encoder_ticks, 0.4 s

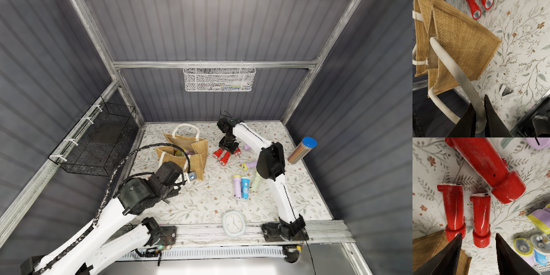R joints 28 140 130 -80 0 64, 418 -78 73, 0 1 -100, -58 -81 0, 52. L joints -45 51 57 -66 -20 36, 189 202 216, 57 -8 -82, -80 -28 -53, 10. Camera -51 61 796, 63 -1 -78, -2 -100 0
2365,3643,3532,1139,2047,2778,52,1538,2626,2697,1294,1817,2458,10

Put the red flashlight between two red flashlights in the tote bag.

2362,3638,3518,1143,2049,2774,52,1538,2626,2697,1294,1817,2458,0
